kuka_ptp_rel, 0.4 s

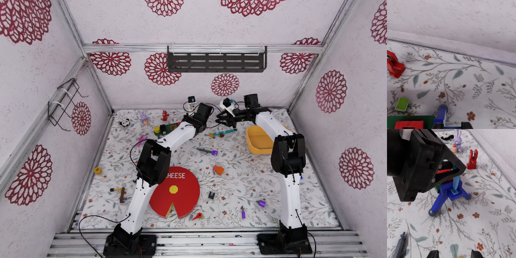R joints 8 136 117 -30 -57 -44, 539 -77 159, 22 88 -41, 97 -24 1, 26. L joints -32 137 118 -24 -39 -29, 575 66 144, 83 22 -52, 25 -97 -1, 14. Camera -129 61 885, 64 -1 -77, -1 -100 0

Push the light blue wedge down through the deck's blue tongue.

R: PTP_REL {A1 0.00, A2 -0.11, A3 0.00, A4 0.00, A5 0.00, A6 0.00}
R: GRIP(26.5)
L: PTP_REL {A1 0.00, A2 0.13, A3 -1.45, A4 1.62, A5 -0.02, A6 -0.01}
L: GRIP(0.0)
